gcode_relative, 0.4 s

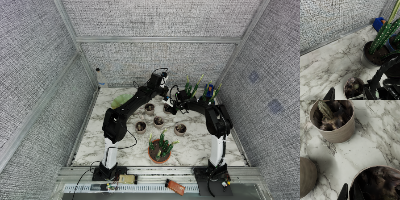R 443 -66 61, 26 64 -73, 90 -43 -7, 9. L 486 -39 249, 64 -54 -55, -58 -81 13, 39. Camera -134 70 876, 64 0 -77, 0 -100 1

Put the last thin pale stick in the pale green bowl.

T1 G91 G1 X1.2 Y-0.8 Z-1.7 A-0.4 B-0.2 C-0.3 S0.0
T2 G91 G1 X19.5 Y-15.1 Z-19.9 A0.0 B-0.1 C0.3 S39.5
